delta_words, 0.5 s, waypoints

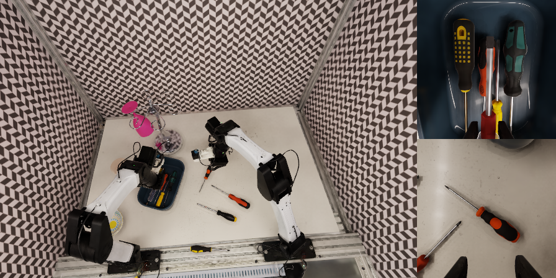R -7 888 451, -30 94 -13, -21 7 98, 42. L -250 903 367, 7 98 19, 97 -2 -25, 18. Camera 993, -2 84 55, 100 3 0

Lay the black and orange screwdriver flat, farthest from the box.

R left 4 down 19 near 14 tipaway 6 ccw 23 tipright 11 open 1 L left 3 up 1 near 10 tipnear 1 tipleft 1 close 18
